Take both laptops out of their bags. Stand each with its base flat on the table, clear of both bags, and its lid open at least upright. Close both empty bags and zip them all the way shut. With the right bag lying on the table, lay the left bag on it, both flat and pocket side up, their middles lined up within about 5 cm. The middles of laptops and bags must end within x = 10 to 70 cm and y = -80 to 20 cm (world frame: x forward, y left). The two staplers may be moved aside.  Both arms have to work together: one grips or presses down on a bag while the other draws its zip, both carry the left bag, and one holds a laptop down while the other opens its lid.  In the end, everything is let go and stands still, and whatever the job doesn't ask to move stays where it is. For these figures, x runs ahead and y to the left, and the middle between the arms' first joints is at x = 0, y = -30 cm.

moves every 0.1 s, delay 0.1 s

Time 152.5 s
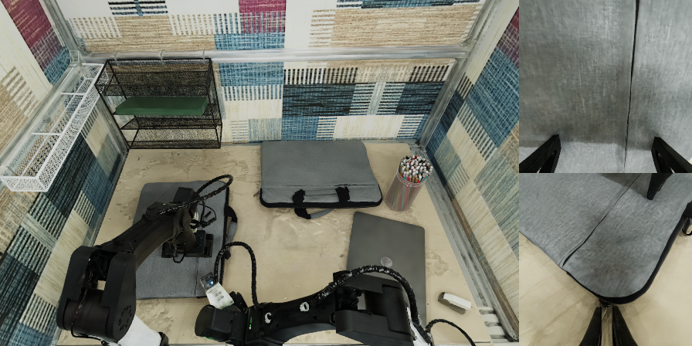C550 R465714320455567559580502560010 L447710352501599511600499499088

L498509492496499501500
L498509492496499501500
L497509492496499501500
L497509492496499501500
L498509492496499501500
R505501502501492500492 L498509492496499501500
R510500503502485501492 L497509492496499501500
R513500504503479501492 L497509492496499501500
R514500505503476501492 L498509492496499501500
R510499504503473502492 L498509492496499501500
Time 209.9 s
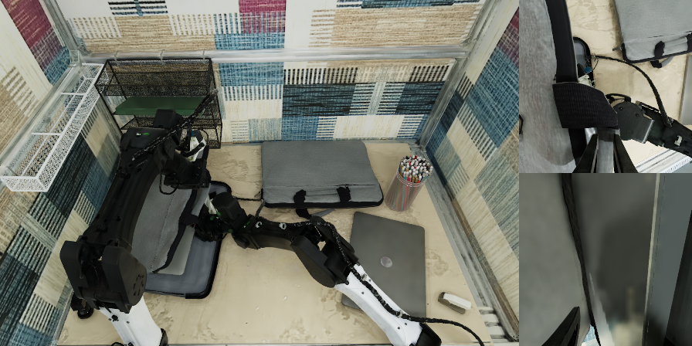C550 R434708375406529518528596491049 L460661377533590528594472478015

R499497497501496504482 L503504499
R499493496502494506475 L504504499
R498486495503492508485 L504504499
R497484494503491509474 L504505499
R496480493501492510476 L509504497497502498490
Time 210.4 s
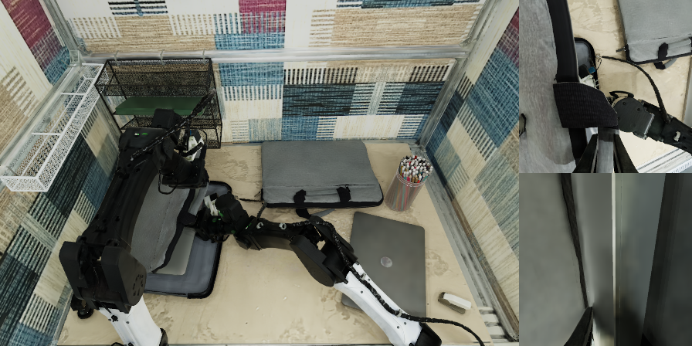C550 R435711375405527514527596496023 L458661377531590529594474480016

R496482493499494508478 L511504496497502497490
R496484493498495506479 L511504496497503497490
R495485492498496504480 L511504495496503497490
R495486492498497504481 L511505495496503498490
R495486492498497503481 L511505495496503498490
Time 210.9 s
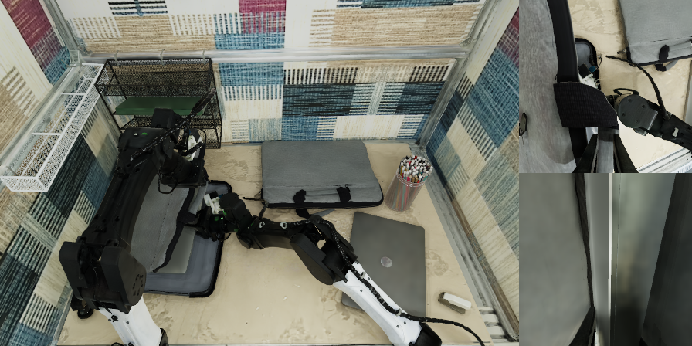C550 R435709376403523511523597498020 L458661378531590530595474480016

R494486492498497503490 L511505495496503497490
R494486493498497503490 L511504495496503497490
R494486493498497503490 L511504495496503497490
R494486492498497503490 L511504495496503497490
R494486493498498503490 L511505495496503497490
R494485493498498503490 L511505495496503497490
R494486493498498503490 L511505495496503497490
R494486493498498503490 L511504495496503497490
R494486493498498503490 L511505495496503497490
R494486493498498503490 L512504495496503497490
R494486493498498503490 L512504495496503497490
R494486493498498503490 L512505495496503497490
R494481494498498499490 L512505495496503497490
R494476495497498494490 L512505495496503497490
R498473495497498492490 L512505495496503497490
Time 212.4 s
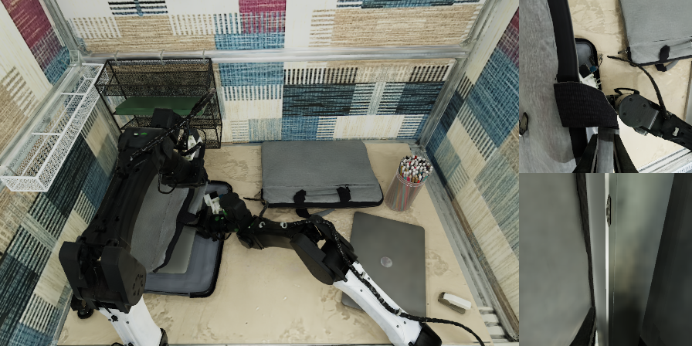C550 R435709376403523511523597498020 L458661378531590530595474481016

R503470494497499490490 L512505494496504497490
R513472492497499492490 L514505493496504497490
R520472492497500495490 L514505493496504497490
R527473493497500498490 L513505494496504498490
R528471494498500500483 L511505495497504499490
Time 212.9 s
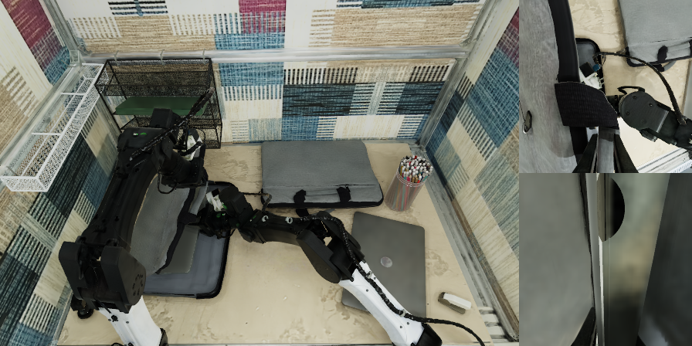C550 R441707375406533510533594497018 L460660377533590529594472480016

R534469494498499500484 L505507497497503500490
R541469495498499500485 L499509500497502502490
R532472495498498500490 L492511502497500504490
R534471495498496501490 L486514505497499507490
R538469495498496501490 L481515506498497509490
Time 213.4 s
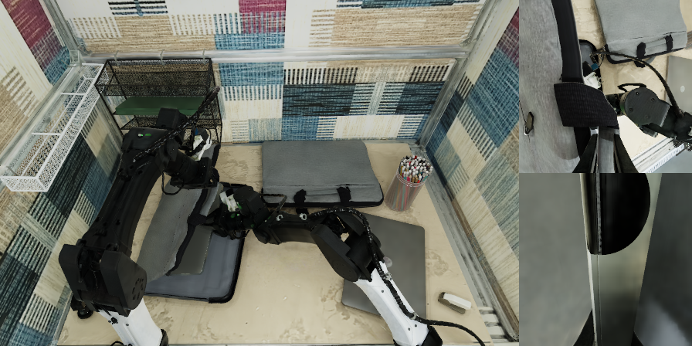C550 R451704372407535512534594496016 L466658375542587527590464475016

R534469495498496501490 L483515506498497509490
R537467493498496501490 L484515506498497508490
R540465491499497502490 L483515507498497509490
R536465492499497502490 L483514506498497509490
R539463491499497502490 L484513506498496508490
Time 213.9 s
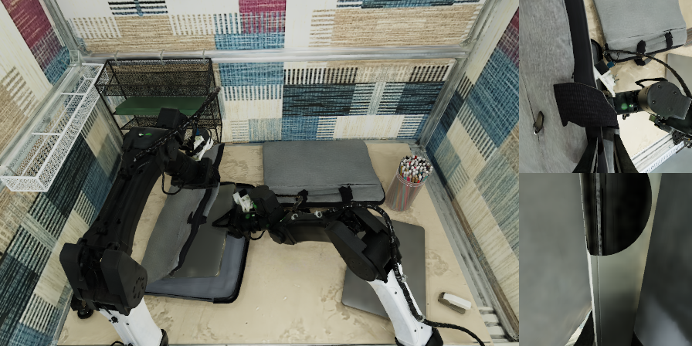C550 R464702369408538510537593496015 L467659375542587525589464473016

R539461491499498502490 L484511504499496508490
R535462491499498503490 L485509503499495507490
R538458491499498503490 L485508503499495506490
R540458490499498504490 L487507503499495505490
R535458491499499505490 L489506502499495505490
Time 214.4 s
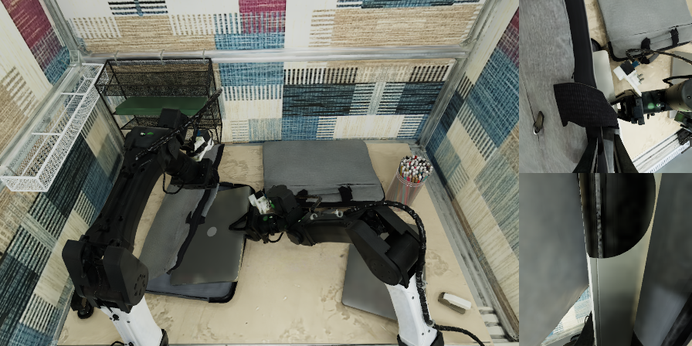C550 R477701365409542509541591496016 L465660375540588525590467473016

R536457488499499505490 L491505501499496504490
R535455485499499505490 L493503501499496502490
R529455486499499506490 L495503500499496502490
R529455482499499505490 L497502499499497501490
R529456477499499505490 L499502498
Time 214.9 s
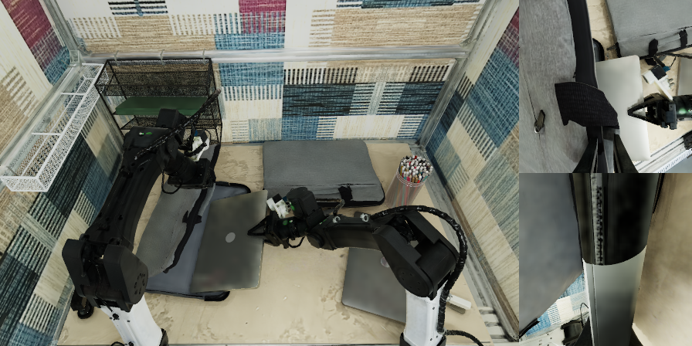C550 R489699360411545509545589495015 L463661377537589526592470475016

R525458479499499506490 L500501497
R527458476500499506490 L501500496
R527459472500498506490 L502499495
R522460473500497506490 L503499495
R524460472501495505490 L503498495
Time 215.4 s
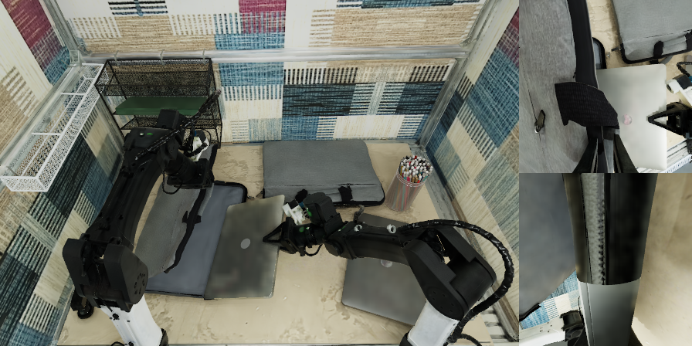C550 R500696353414549511548587491015 L462662377534590527593471477016

R526462473502493505490 L504497495
R521464476502493506490 L505497495
R523466478502492506490 L505497495
R522467482502492506490 L505497495
R523468482501492505490 L505497495
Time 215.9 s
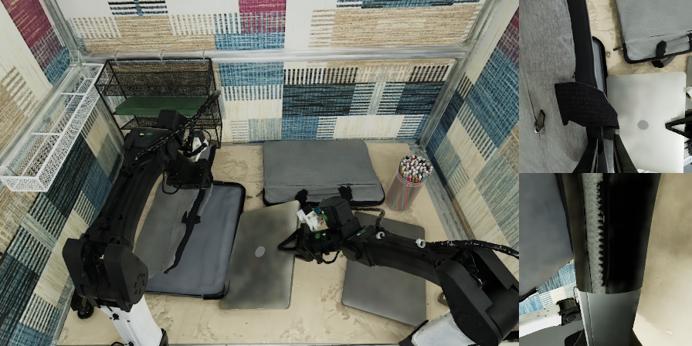C550 R511694346416554508553584490015 L461662377533590527594472478016

R515468485503493507490 L506497496499502498490
R510465486502494508490 L508497495499502497490
R509466487502494508490 L509496495499502497490
R510466487502494508490 L509496496499502497490
R509467488502495508490 L507497497500502497490
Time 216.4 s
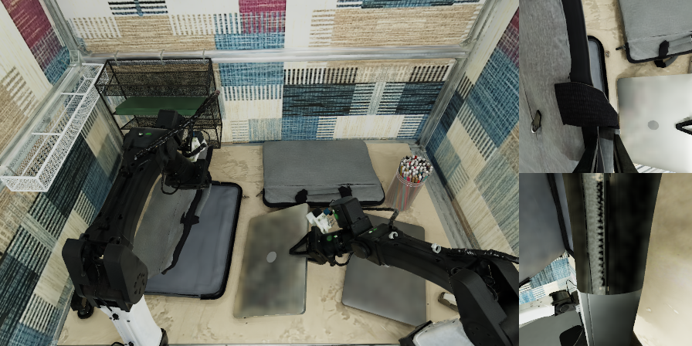C550 R518694343418557506557582493015 L460662377532591527594473479016

R507467489502495508490 L506496497500502497490
R506468489502496508490 L506497497
R506468490502496508490 L505497498
R506468490502496509490 L504497498
R504468492502496509490 L502498499
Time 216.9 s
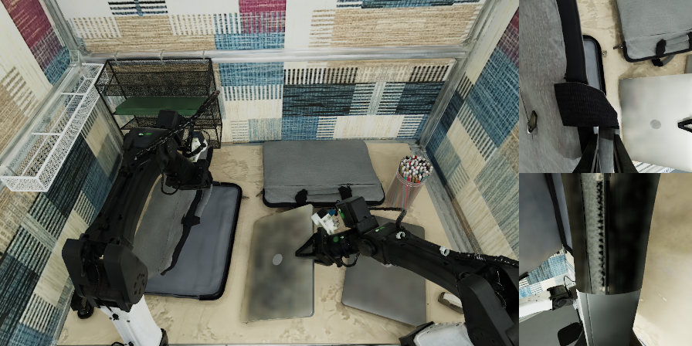C550 R521694342419559504558581494015 L461662376534590526593471478015

R501468493503497509490 L501498500
R498468493503497509490
R497468494503497509490
R497468494503498509490 L500499502
R497468494502498509490 L500499502
